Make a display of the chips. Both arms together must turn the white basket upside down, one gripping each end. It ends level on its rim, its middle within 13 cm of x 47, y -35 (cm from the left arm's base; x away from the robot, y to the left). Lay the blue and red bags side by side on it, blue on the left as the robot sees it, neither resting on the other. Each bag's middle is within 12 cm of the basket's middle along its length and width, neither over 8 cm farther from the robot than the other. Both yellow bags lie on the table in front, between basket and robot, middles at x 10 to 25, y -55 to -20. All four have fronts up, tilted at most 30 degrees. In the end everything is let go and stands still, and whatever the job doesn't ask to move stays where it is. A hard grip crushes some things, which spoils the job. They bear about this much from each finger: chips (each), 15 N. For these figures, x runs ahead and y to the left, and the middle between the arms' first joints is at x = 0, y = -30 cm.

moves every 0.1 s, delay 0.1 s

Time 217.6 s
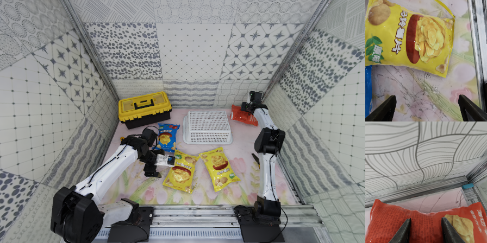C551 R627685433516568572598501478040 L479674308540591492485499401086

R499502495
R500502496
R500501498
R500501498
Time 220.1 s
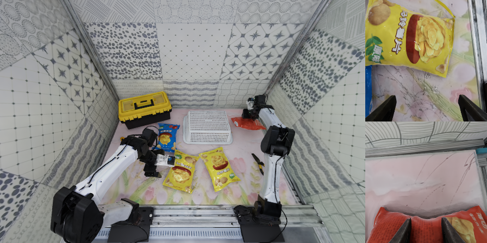C551 R623691413501585552600502495040 L479674308540591492485499401086

R501484498503494499500
R501483500504495499500
R501483500504495499500
R502483502505496499500
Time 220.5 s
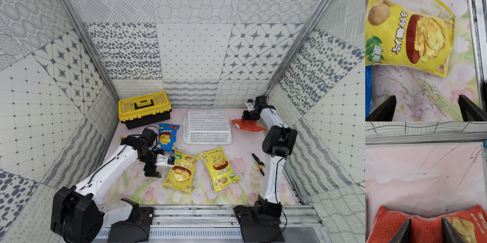C551 R622692410498587550600503500040 L479674308540591492485499401086

R502483503505497499500
R502483503505497499500
R502483502504496499500
R502482503505497499500
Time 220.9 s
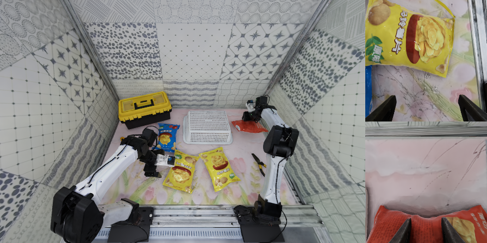C551 R622692407496588547600503503040 L479674308540591492485499401086

R503482506506498499500
R504482508506499499500
R504482511507499499500
R504481511507499499500
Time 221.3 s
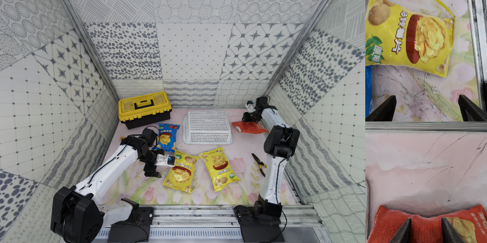C551 R622692406495589546600503505040 L479674308540591492485499401086

R504481512508500499500
R504482512507500499500
R504482512507500498500
R504483511507500498500
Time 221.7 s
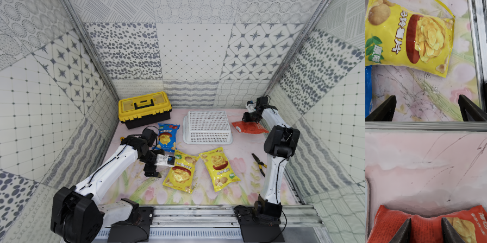C551 R622692405495589545600504505040 L479674308540591492485499401086

R503484511507500498500
R503485511507500498500
R503485511506500498500
R502486510506500498500
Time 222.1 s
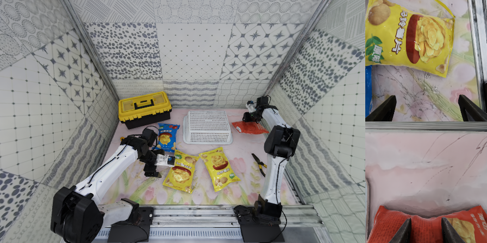C551 R622692405495589546600503505040 L479674308540591492485499401086

R501487509505500499500
R500490506504500499500
R500492504
R500493502
